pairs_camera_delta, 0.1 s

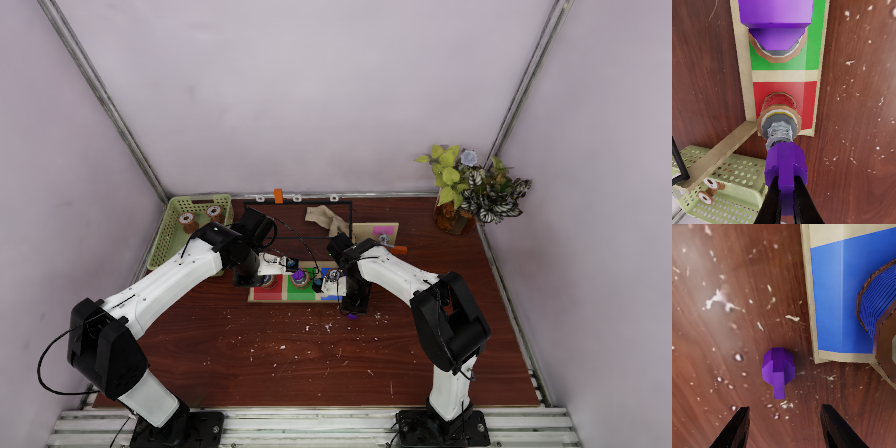R 54 216 894, 1 60 80, 18 -79 59, 50. L -203 126 843, 2 36 93, 1 93 -36, 8. Camera 900, -1 -63 -77

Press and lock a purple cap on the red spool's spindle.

R: position x=-1 y=+10 z=+4 rotation rx=-2.0 ry=+0.0 rz=-0.6 grip=+1 | L: position x=-2 y=-5 z=-2 rotation rx=+1.6 ry=-0.3 rz=+0.3 grip=-8
